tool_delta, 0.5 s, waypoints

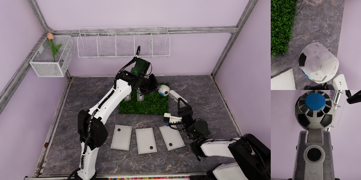R 235 668 473, -21 -16 96, -25 -95 -21, 46. L 112 624 535, 66 68 32, 68 -72 12, 18. Camera 878, -1 77 64, 100 1 0

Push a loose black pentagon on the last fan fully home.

R500501500499500500455 L494500495496504498494
